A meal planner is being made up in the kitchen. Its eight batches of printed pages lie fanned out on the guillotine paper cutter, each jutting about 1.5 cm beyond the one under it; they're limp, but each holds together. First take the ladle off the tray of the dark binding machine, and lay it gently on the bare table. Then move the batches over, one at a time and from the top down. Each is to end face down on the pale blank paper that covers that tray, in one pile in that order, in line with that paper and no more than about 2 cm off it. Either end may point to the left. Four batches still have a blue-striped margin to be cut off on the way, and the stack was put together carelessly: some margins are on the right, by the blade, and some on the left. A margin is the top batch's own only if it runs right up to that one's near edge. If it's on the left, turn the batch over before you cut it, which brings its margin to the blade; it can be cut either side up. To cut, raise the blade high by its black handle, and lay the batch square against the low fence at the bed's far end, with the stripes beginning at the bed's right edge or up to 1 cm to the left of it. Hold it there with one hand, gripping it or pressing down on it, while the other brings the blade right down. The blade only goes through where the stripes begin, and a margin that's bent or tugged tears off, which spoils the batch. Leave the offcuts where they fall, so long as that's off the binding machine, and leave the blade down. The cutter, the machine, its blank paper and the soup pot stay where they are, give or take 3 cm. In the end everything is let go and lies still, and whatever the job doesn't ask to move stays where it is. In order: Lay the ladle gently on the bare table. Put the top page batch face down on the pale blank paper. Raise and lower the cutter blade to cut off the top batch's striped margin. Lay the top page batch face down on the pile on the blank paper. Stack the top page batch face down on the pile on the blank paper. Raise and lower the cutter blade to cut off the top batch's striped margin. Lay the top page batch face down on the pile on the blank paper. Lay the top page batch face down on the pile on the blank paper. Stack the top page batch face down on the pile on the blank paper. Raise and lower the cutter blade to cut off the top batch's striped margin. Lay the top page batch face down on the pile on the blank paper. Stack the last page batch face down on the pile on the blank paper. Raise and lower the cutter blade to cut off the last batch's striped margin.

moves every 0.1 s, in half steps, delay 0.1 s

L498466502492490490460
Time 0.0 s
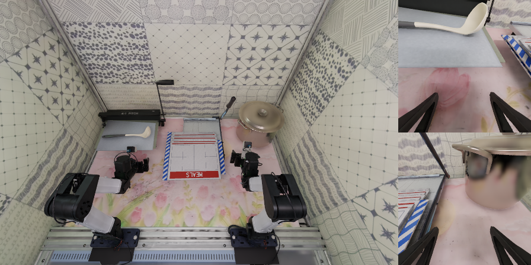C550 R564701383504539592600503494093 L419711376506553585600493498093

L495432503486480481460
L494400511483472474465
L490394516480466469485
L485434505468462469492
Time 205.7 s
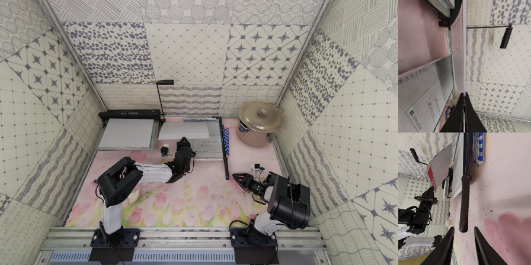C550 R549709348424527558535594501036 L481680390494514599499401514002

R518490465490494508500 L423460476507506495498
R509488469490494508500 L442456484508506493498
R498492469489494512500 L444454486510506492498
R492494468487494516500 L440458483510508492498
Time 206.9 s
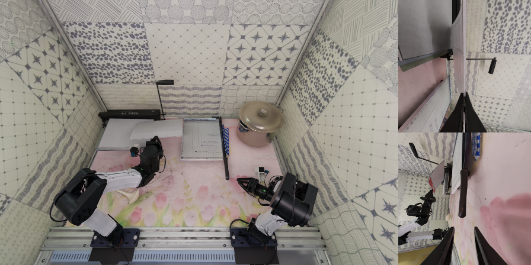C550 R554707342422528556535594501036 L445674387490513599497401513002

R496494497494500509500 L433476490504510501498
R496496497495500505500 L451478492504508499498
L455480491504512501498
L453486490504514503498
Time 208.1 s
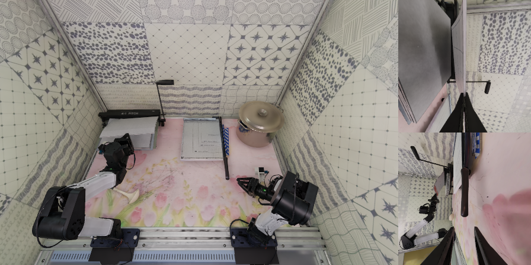C550 R553707342421527555531595498036 L406672389486514598498401514002

L464496505503516505498
L463510511502516502498
L462522517502514502498
L490532510504516501498
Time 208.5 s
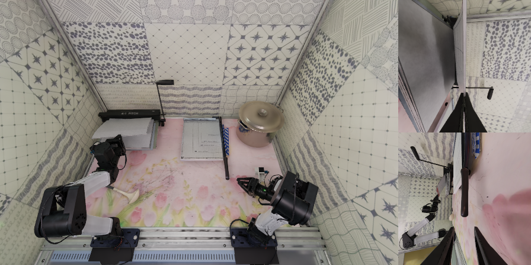C550 R553707342421527555531595498036 L396678390487520597498402520002

L510532502510514502498
L519512498514514503498
L520518490512512502498
L519514490510510502498
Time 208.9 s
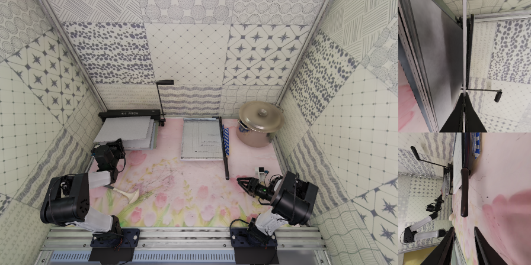C550 R553707342421527555531595498036 L395686391490521597499402521002

L515516487510508502498
L513516488508506502498
L512510490508506502498
L512504490506506501498
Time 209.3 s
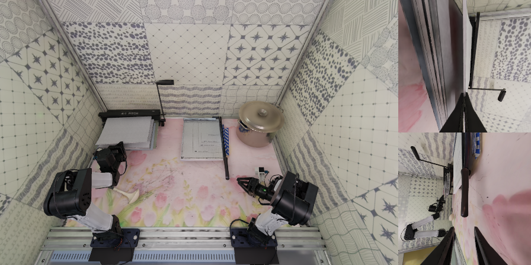C550 R553707342421527555531595498036 L396691390490522597499402522002

L512504490504506501498
L512508490502506500498
L512514490500506500498
L513518488500506500498
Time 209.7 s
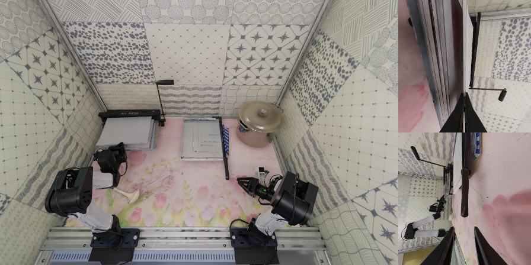C550 R553707342421527555531595498036 L396692389490522597499402522002

L513514488500506500498
L513512488500506500498
L513508488500506500498
L513508488500506498498
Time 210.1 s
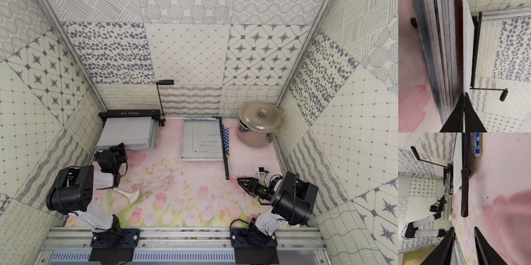C550 R553707342421527555531595498036 L396693389490521597500402521002

L513508488500506498498
L513508488498506498498
L510508492
L509506496
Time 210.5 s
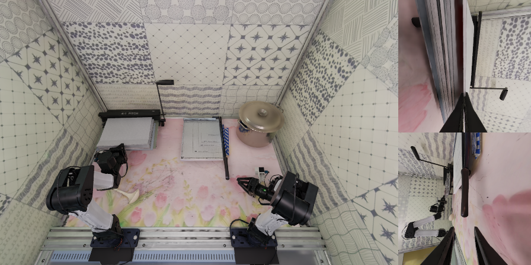C550 R553707342421527555531595498036 L396693389491521597501402521002

L509506496
L507506497
L505506497
L505504497
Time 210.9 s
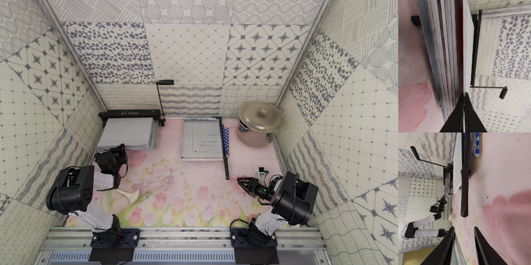C550 R553707342421527555531595498036 L397693388492521598501402521002

L504504499
L504504499
L502504498
L500504498
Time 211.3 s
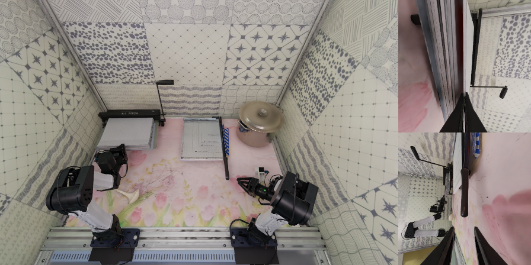C550 R553707342421527555531595498036 L397693388493521598501402521002

L500504498
L500504498
L500504500
L500504500
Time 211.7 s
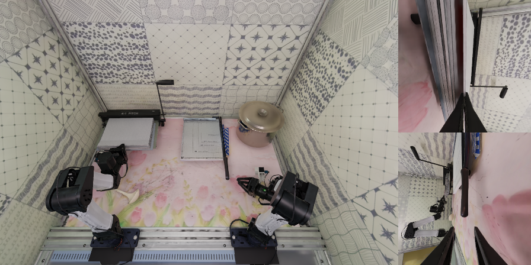C550 R553707342421527555531595498036 L397693388493521598501402521002

L500504500
L500504500
L498504500
L498504500
L498504500
L500504500
L500502500500500500514
L500502500500500500509
L498496498502498500506
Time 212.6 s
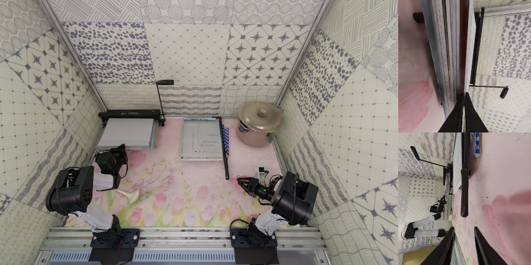C550 R553707342421527555532595498036 L398694388494522597498403522012

L499490496
L498488479
L498488463503498507500
L500482443503498507540
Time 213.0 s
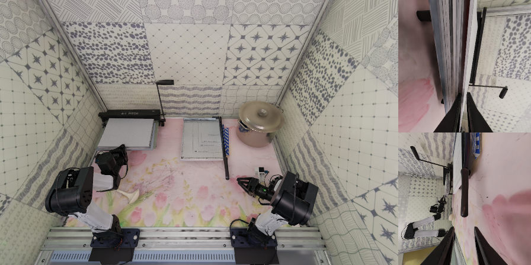C550 R553707342421527555532595498036 L398695385494524597497403524011

L499470434505498507540
L495428444514498509526
L491402455518498510505
L491394474514498509500
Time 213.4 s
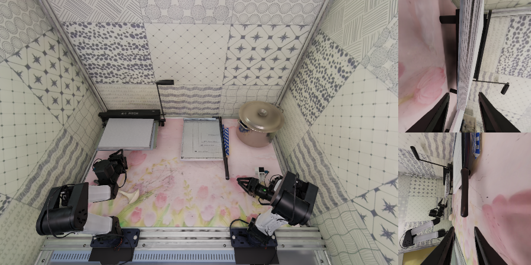C550 R553707342421527555532595498036 L400692374495526596496403526055

L492400482511498508500
L493434494504498509500
L489452504504496509500
L488466508506496509500
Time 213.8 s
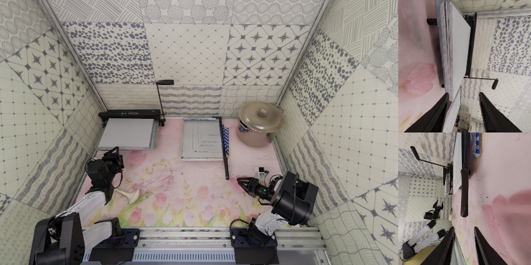C550 R553707342421527555532595498036 L400684370496526596496404526055

L487462512510496510500
L487448514516496512500
L487442516520496512500
L487446514518496510500
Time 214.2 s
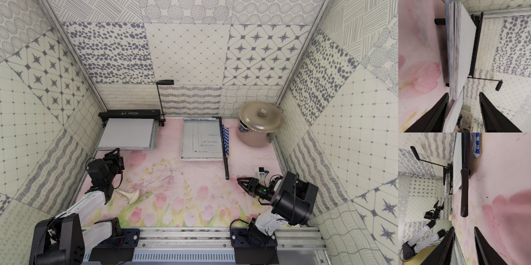C550 R553707342421527555532595498036 L400685370496529596496404528055

L490456510516496510500
L492470507513498507500
L493480503507498504500
L498490502
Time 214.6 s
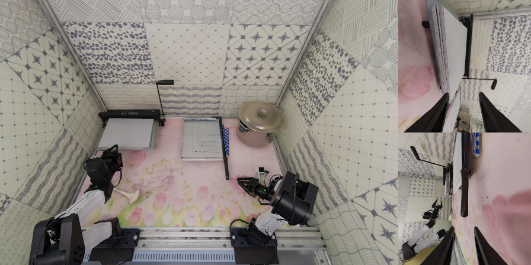C550 R553707342421527555532595498036 L399680372494522597500402522055

hold
hold
hold
hold
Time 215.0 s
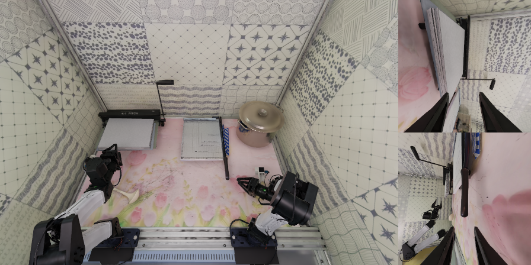C550 R553707342421527555532595498036 L399679372493521597500402521055

hold
hold
hold
hold
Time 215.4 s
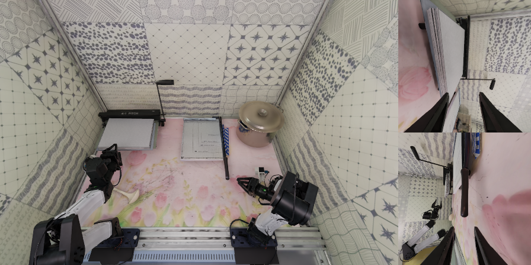C550 R553707342421527555532595498036 L399679372493521597500402521055

hold
hold
hold
hold
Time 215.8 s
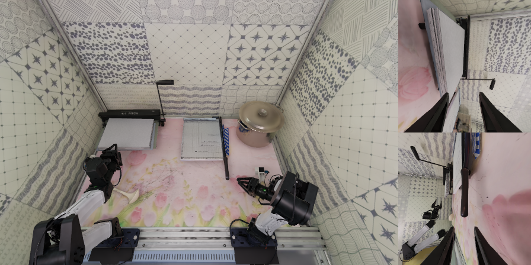C550 R553707342421527555532595498036 L399679372493521597500402521055

hold
hold
hold
hold
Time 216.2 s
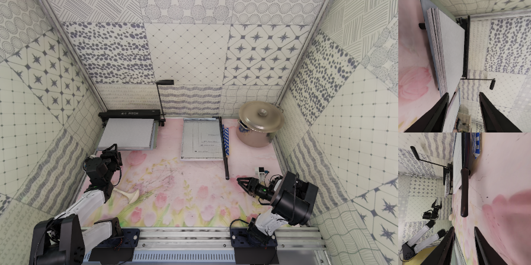C550 R553707342421527555532595498036 L399679372493521597500402521055

done
